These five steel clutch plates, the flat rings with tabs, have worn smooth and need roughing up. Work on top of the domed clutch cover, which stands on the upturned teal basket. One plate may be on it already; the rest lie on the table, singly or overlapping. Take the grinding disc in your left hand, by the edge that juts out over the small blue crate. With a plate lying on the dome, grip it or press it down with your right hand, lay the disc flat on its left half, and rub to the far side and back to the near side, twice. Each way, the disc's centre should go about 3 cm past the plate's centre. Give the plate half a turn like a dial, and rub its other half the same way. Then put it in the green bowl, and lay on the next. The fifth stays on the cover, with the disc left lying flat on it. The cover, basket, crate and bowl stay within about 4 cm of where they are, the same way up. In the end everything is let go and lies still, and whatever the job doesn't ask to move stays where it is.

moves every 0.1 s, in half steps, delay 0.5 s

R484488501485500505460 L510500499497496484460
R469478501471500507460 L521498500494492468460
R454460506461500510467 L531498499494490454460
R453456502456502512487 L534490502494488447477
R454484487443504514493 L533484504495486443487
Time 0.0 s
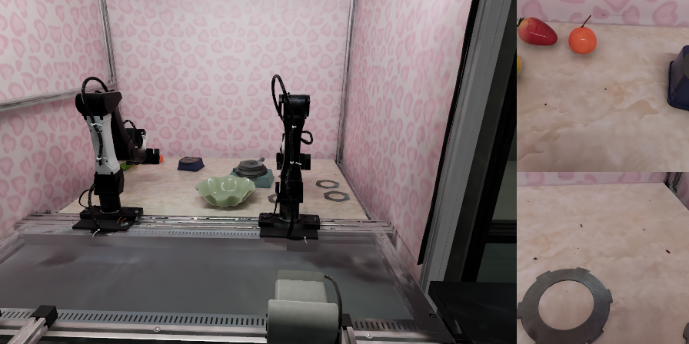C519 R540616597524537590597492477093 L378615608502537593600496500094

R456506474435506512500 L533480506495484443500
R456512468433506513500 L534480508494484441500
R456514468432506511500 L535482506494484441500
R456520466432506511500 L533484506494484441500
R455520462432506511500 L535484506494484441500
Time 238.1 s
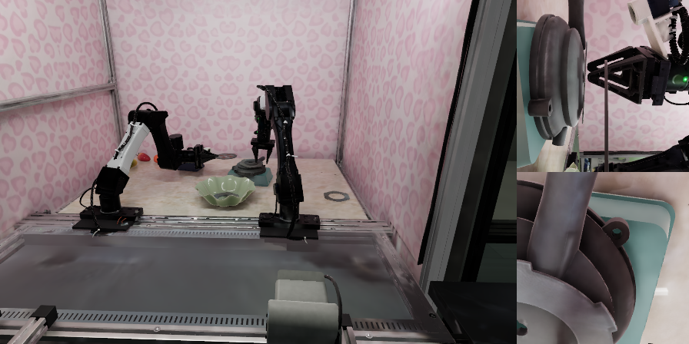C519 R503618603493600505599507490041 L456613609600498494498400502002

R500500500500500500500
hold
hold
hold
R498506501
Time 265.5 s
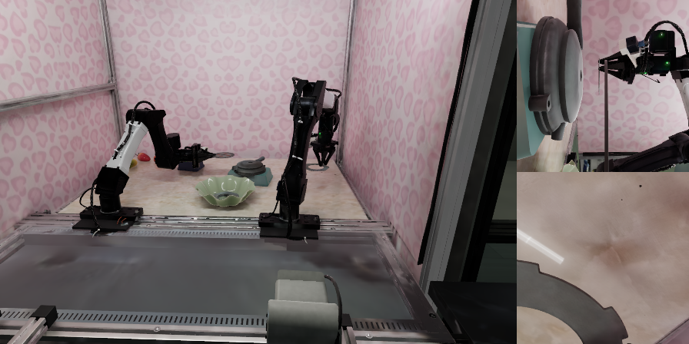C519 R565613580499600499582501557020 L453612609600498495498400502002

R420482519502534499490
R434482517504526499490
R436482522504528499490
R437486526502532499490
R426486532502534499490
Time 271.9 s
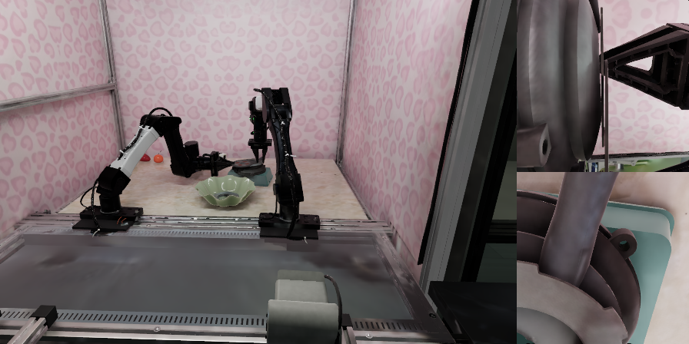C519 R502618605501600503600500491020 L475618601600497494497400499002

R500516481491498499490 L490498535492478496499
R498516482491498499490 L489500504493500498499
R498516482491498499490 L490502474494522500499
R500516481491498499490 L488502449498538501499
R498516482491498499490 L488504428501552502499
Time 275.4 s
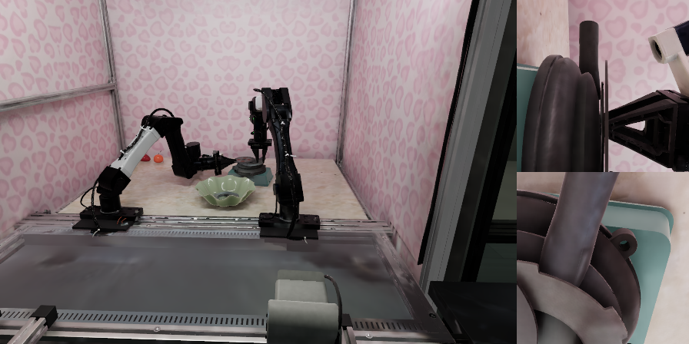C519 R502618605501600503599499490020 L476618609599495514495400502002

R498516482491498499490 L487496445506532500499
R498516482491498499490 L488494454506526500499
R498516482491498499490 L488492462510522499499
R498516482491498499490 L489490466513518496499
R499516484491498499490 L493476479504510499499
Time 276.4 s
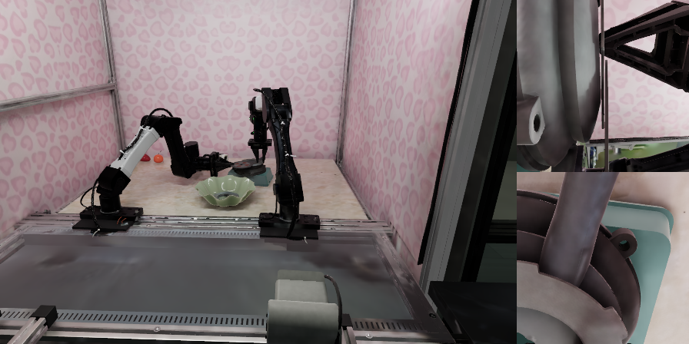C519 R502618604501600503599499490020 L474619596599497484497400499002

R498516482491498499490 L495466491
R498516482491498499490 L495466491
R499516484491498499490 L496468493505504496499
R498516482491498499490 L499470496507504496499
R498516482491498499490 L499472498511504495499
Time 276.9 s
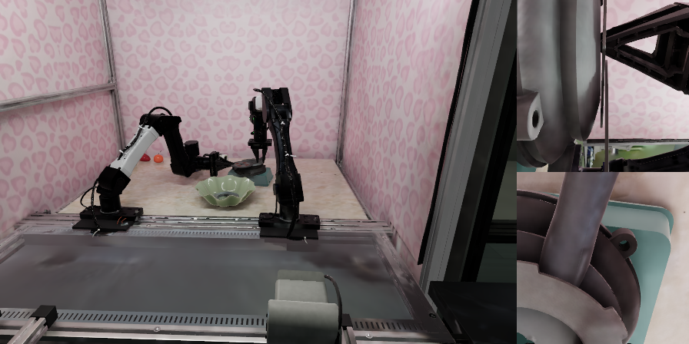C519 R502618604501600503599499490020 L474618596599498484498400502002

R498516482491498499490 L499474498511502495499
R499516484491498499490 L500476500511502495499
R498516482491498499490 L499480503511500495499
R498516482491498499490 L499488503509500495499
R498516482491498499490 L499492503507500496499
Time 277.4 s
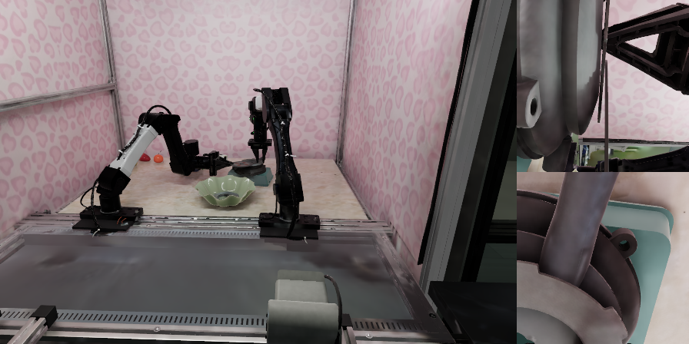C519 R502618604501600503599499490020 L474617595599499484500400507002

R498516482491498499490 L501494502506500498499
R498516482491498499490 L501498504
R498516482491498499490
R498516482491498499490
R498516482491498499490
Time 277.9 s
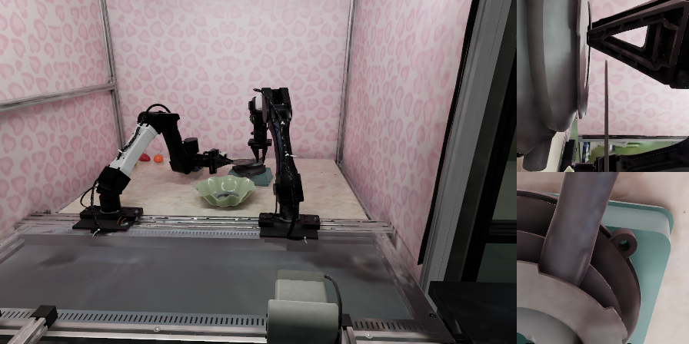C519 R502618604501600503599499490020 L474615595598498482499400504002

R498516482491498499490
R498516482491498499490
R498516482491498499490
R498516482491498499490
R498516482491498499490
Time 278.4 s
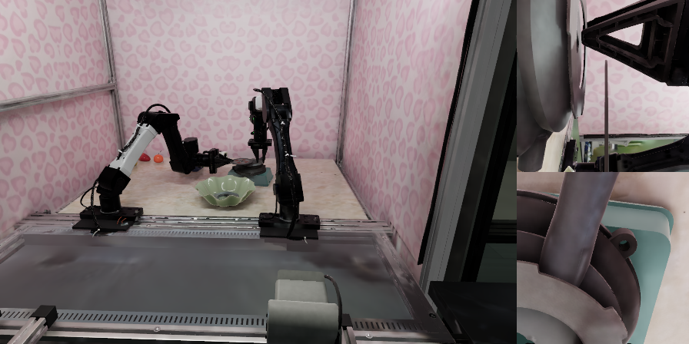C519 R502618604501600503599499490020 L474614595598498482498400502002

R498516482491498499490
R498516482491498499490
R498516482491498499490
R499500490491498499490 L475490514498498501499
R499486498491498499490 L450482526496498501499
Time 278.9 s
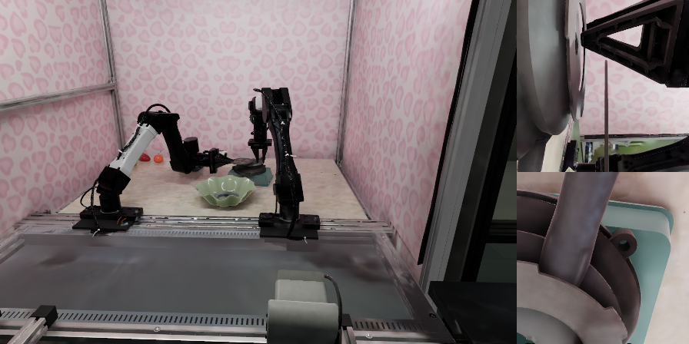C519 R502618604501600503599499490020 L474614595598498482498400501002

R499486498491498499490 L453482523
R499476503496490499490 L439486532
R497468505498482501490 L434498531494498502499
R497466509500480500490 L444506522492498502499
R495466516503470501490 L436506529494496502499
R497470518503460501490 L430506530496496501499
R497476516503462501490 L440508523
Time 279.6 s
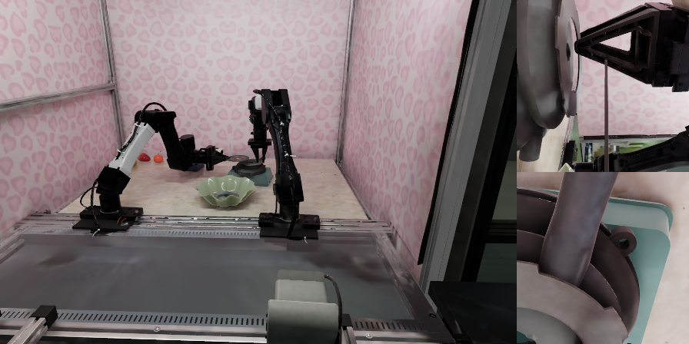C519 R502618604502600499600498490020 L469612599599498484498400500002

R495480518504456501490 L461508514
R496484520504450501490 L484508501
R493484525504444501490 L496512495
R490486528504440501490 L500514494494502502499
R489484526507438502490 L501514496494500502499
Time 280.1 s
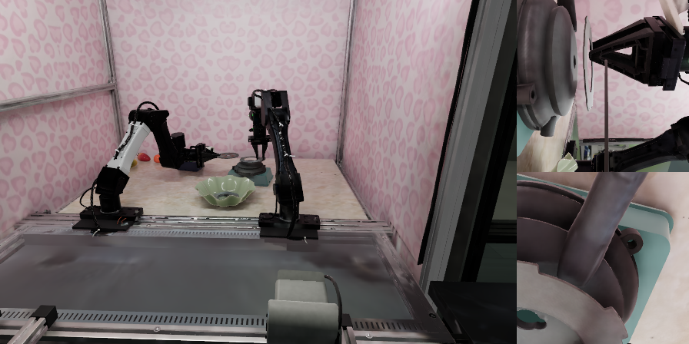C519 R502615606502600498600498504020 L457611606599498487498400501002

R487484525507436502490 L499514496494500500499
R484482524509434501490 L499514496494500500499
R481480527511434503490 L499514496
R480482523513434502490 L499518498494500502499
R479480526515436502490 L499518498494500502499
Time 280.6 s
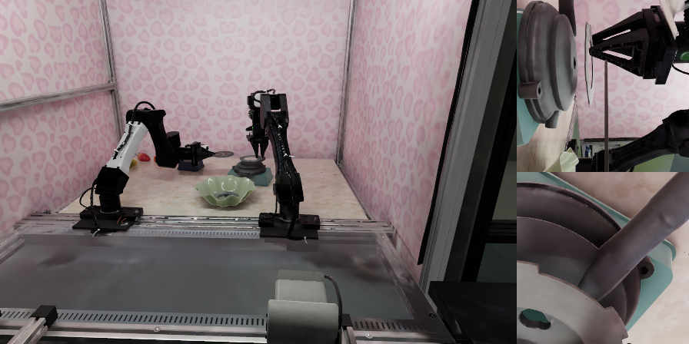C519 R501614609502600498595499533020 L453610608599498488498400500002

R477480528515436502490 L499518498
R475478529517436501490 L499514498
R474476531517436501490 L499508498
R474478531517436501490
R474482531515436502490
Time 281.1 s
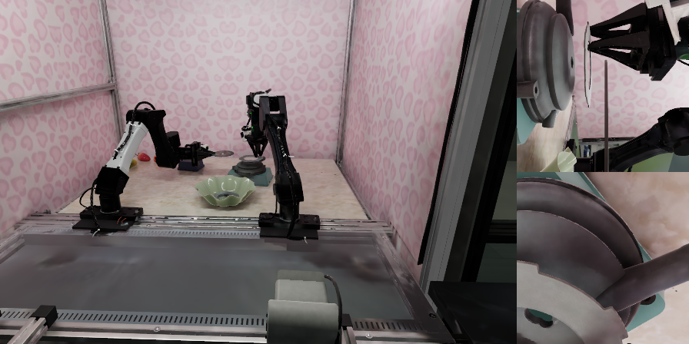C519 R499614611501600501577498564020 L453610608599497488497400501002

R475492527513436500490
R472502525510436499490
R471508522508434500490
R473508521509442501490
R477504520509450501490
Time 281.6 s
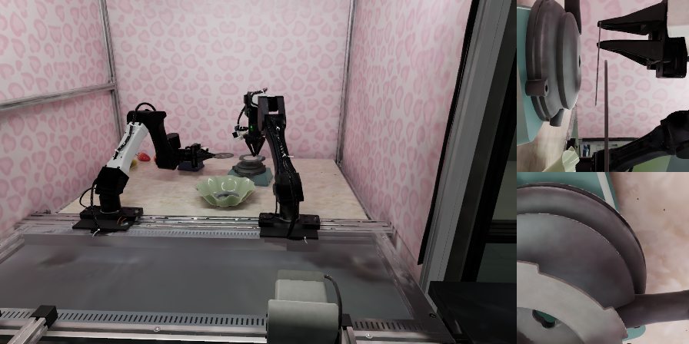C519 R496613613500600505549495587020 L453612608599498488498400503002

R480496517509466503523
R485496513508480504523
R487496511506488505516
R488494508506492505500
R488492508506494505500
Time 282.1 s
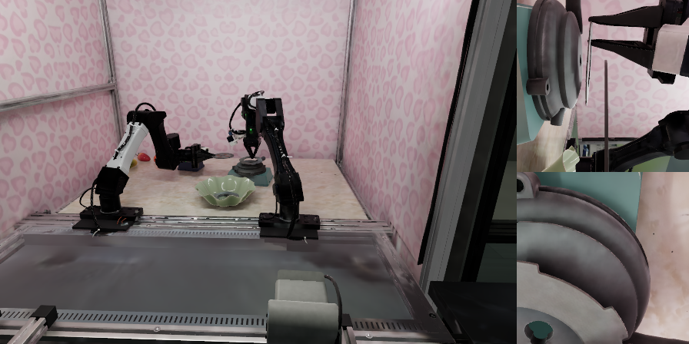C519 R493616615500600506515494599020 L453612607599498488498400503002

R490492507504496505500
R490462507511496507500
R492432507515498508500
R495434506512546513500
R495436506510594520500
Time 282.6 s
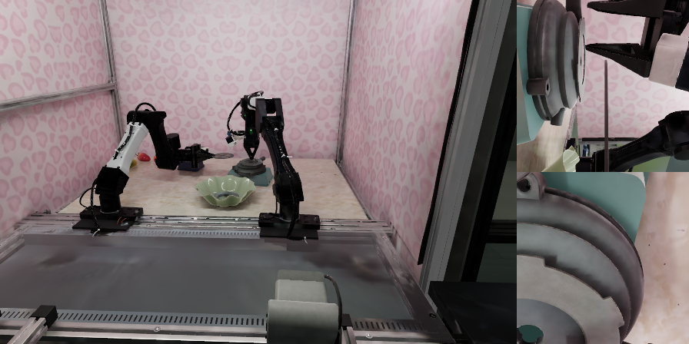C519 R492617616500600507505493600041 L453612607599498488498400503002

R498444501505634523500
R500448500504656526500
R500450500502668527500
R500450500502674527500
R500450500502676527500
